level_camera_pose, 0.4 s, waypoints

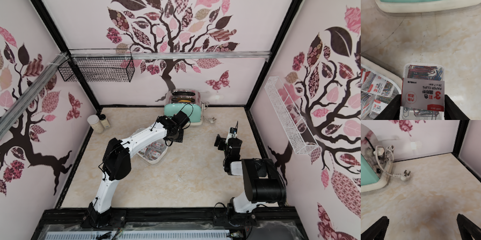R 263 788 522, 11 35 93, 98 8 -15, 93. L -39 772 512, 3 92 39, 99 2 -14, 50. Camera 899, -1 77 64, 100 1 0
R566697381511535593598508485093 L490693378503592539599502486050

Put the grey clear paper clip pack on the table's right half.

L501716382500587550600499501036
